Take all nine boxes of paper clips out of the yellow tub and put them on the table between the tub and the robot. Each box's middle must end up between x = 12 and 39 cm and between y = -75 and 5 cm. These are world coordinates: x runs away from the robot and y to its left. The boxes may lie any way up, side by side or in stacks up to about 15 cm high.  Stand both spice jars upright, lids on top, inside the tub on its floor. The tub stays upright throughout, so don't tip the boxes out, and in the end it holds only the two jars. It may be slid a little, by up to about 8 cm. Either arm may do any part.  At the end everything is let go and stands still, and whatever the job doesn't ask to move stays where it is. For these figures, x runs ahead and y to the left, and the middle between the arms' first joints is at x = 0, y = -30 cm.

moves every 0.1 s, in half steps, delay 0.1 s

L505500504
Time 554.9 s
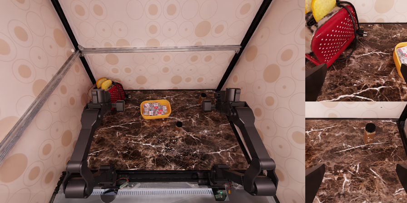C550 R587647370502566576600498499086 L434646371499562578600501500087

L518500515495502496500
L533504531490504492500
L552510544484508490500
L571518555481510489500
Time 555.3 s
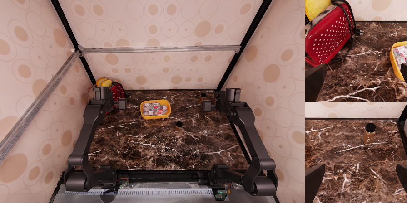C550 R587647370502566575600498499086 L440647376503567574600498498087

L588526562476510489500
L603536562472510488500
L615548558470508489500
L624560551469508491500
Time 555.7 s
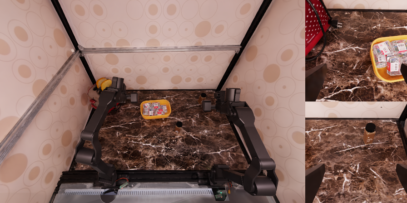C550 R587647370502566575600498499086 L457654387512578562599490493087

L626564541472508494500
L623572529472506496500
L617576517475506499500
L606572506477506500500
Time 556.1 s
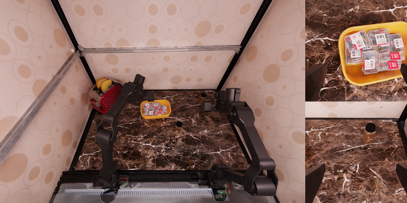C550 R587647370502566575600498499086 L485670394517589541599485491087

L587562500480504501500
L563546495487502502500
L538528495493502502500
L518510498
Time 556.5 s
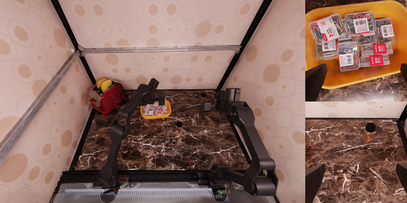C550 R587647370502566575600498499086 L498681393517593531598486490087

hold
hold
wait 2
L513506494501496503500
L539524480502488511500
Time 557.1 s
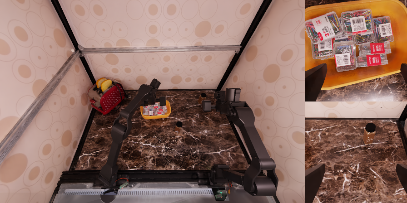C550 R587647370502566575600498499086 L499681393516594532599486491087

L561538467503482520500
L555532471505484517500
L524514485504492508500
L503502499
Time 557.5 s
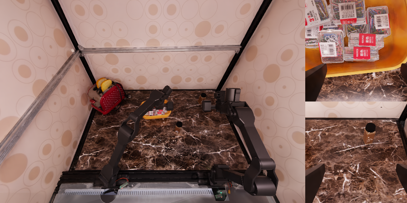C550 R587647370502566575600498499086 L509687387503594535600497500087

hold
hold
hold
hold
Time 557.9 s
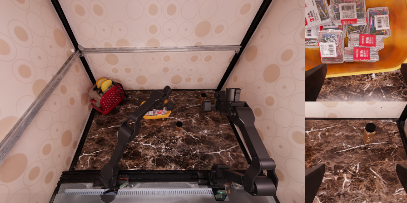C550 R587647370502566575600498499086 L508687387503593535600497500087

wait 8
L501512503499502502495
L502524507499502504495
L501530509
L501530509501500504500
L503528510
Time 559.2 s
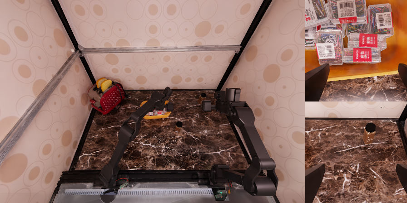C550 R587647370502566575600498499086 L509692389501594535600499499081

L501522509501502503500
L502524507
L501528504497500501500
L498530506
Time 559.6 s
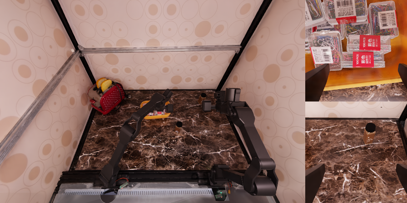C550 R587647370502566575600498499086 L509697390500594535600501498081

L501524503
L501526503498500499500
L504528501496500499500
L501520503
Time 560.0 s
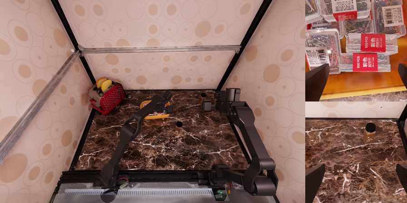C550 R587647370502566575600498499086 L509702390500594533600500498081

L499520502
L499518502
L500516500
L501512498
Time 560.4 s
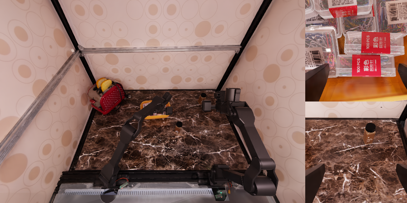C550 R587647370502566575600498499086 L509705391500594533600500499081

L501506498500500500472
L501506498500500500472
L501506498497500501484
L498504499497500501489
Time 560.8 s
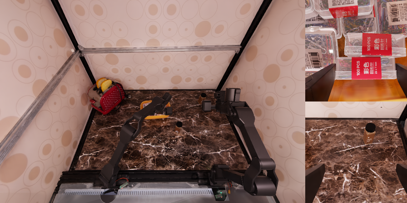C550 R587647370502566575600498499086 L509706391500594534600500499065

L500502500500500500489
L501502498500500500489
L501490498
L498480499
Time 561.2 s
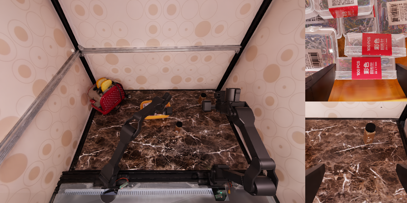C550 R587647370502566575600498499086 L509706391500594533600500499065

L498470499
L501466498504500499490
L500464500
L499466497
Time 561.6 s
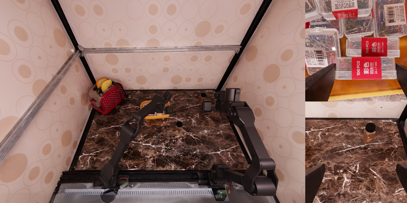C550 R587647370502566575600498499086 L509701390500594534600501498065

L497464497504500499490
L498466495
L497464497
L500466494504500499490
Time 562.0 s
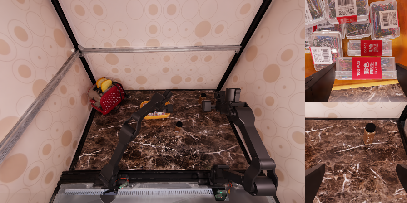C550 R587647370502566575600498499086 L509695389500594535600501498065

L500466494
L500468494
L500464494504500499490
L499476497
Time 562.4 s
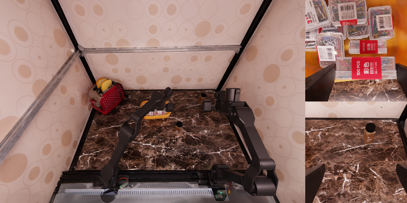C550 R587647370502566575600498499086 L509689388500593536600501498065

L500490500
L500494500
hold
L499496502
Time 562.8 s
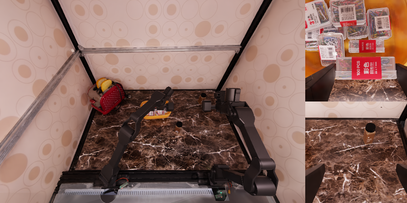C550 R587647370502566575600498499086 L509688387500593537600501498065

hold
L502496501
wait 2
L501500498500504500490
L509500493503512499490
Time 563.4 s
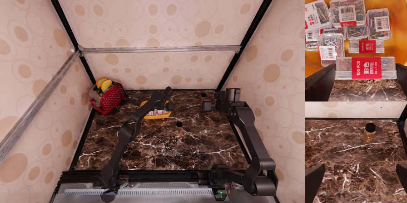C550 R587647370502566575600498499086 L509687388500593538600501498065

L519498483505522498490
L527498473505534498490
L531500467508542496490
L529502460510546495490
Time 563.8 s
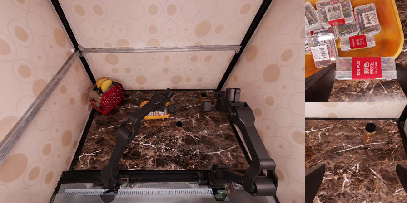C550 R587647370502566575600498499086 L513687383510591540597499477065

L528502453512548496490
L525504449513548498490
L518506451513544498490
L514506454513538498490
